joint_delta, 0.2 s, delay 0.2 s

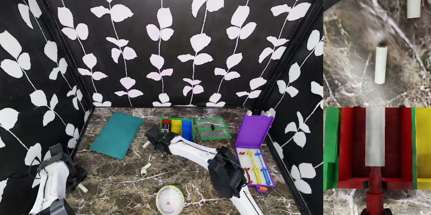R joints 50 136 112 -46 25 48, 401 57 52, 51 -3 -86, -6 -100 0, 14. L joints 33 75 50 -57 -4 -26, 189 441 94, 7 14 -99, 86 -51 -1, 35. Camera -60 57 836, 70 2 -72, 2 -100 -1

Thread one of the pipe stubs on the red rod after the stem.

R500499492504494502486 L500500500500500500501
